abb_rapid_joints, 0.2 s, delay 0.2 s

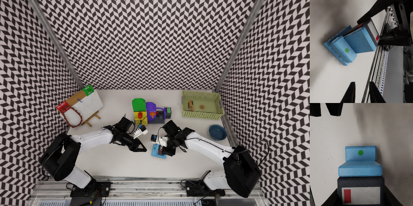R joints 40 78 46 -38 -13 -35, 196 -94 75, 9 38 -92, 97 -23 0, 54. L joints -34 91 47 -23 52 1, 185 23 92, -25 -79 -57, -61 -33 72, 20. Camera -111 -40 878, 63 0 -78, -1 -100 0
T_ROB_R: MoveAbsJ [39.6,78.4,46.5,-38.4,-13.2,-35.1], vmax, fine, tool0;
T_ROB_R: g_MoveTo 54.1;
T_ROB_L: MoveAbsJ [-33.7,91.1,47.0,-23.2,51.6,1.3], vmax, fine, tool0;
T_ROB_L: g_MoveTo 19.9;

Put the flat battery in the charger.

T_ROB_R: MoveAbsJ [40.0,80.7,46.2,-37.6,-12.4,-35.0], vmax, fine, tool0;
T_ROB_R: g_MoveTo 48.5;
T_ROB_L: g_MoveTo 20.0;
